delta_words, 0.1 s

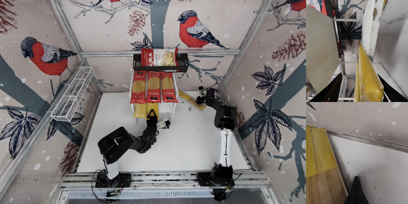R 404 886 767, -20 67 71, 96 -1 27, 0. L -13 716 485, 3 -1 100, 2 100 1, 70. Camera 900, -1 77 64, 100 1 0

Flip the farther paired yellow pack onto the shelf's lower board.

R left 9 down 7 near 19 tipnear 3 L down 7 tipnear 2 tipleft 2 open 1
